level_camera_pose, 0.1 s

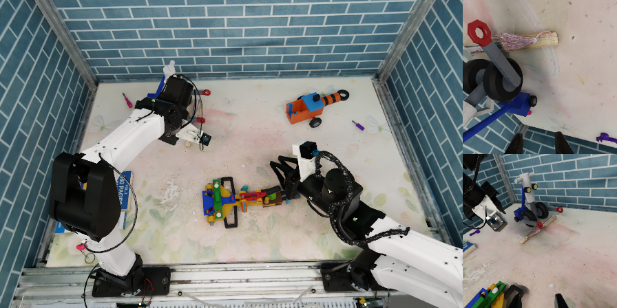R 113 649 360, -65 18 74, 76 20 62, 27. L -190 699 511, -20 85 49, -38 39 -84, 28. Camera 833, -1 86 51, 100 1 0
R528662340435518574576520562027 L453675378480585549462539416028

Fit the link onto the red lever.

R529659340433510573574518565026 L442678378478591535472528408029
